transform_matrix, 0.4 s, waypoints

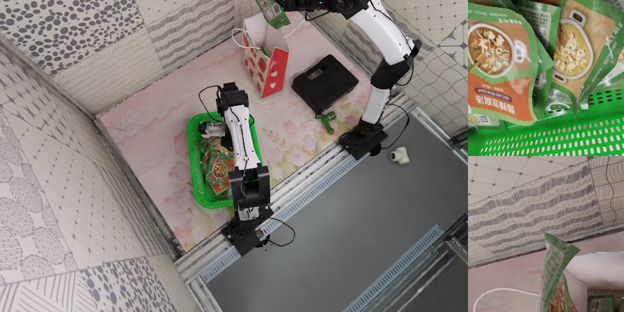R 476 -156 411, 84 14 -53, -9 -92 -38, 4. L 250 198 166, -7 12 -99, 72 -68 -13, 43. Camera -15 389 1033, 24 -19 -95, -59 -81 1
right matrix: 0.537 -0.088 0.839 0.476 -0.368 -0.919 0.139 -0.156 0.759 -0.384 -0.526 0.411; gripper: 0.004
left matrix: 0.692 0.719 -0.069 0.250 0.721 -0.683 0.117 0.198 0.037 -0.130 -0.991 0.166; gripper: 0.043

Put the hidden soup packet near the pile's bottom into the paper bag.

right matrix: 0.537 -0.090 0.839 0.476 -0.373 -0.917 0.139 -0.156 0.757 -0.388 -0.526 0.411; gripper: 0.000
left matrix: 0.684 0.720 -0.120 0.239 0.730 -0.670 0.136 0.203 0.017 -0.181 -0.983 0.167; gripper: 0.044
